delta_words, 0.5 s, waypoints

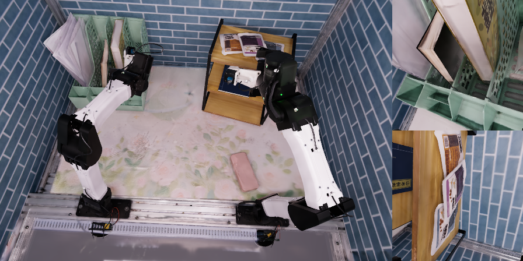R 205 523 516, 1 36 93, 0 -93 36, 88. L -273 729 647, -53 54 66, 84 44 32, 88. Camera 959, 2 87 48, 100 -3 0

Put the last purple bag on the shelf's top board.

done
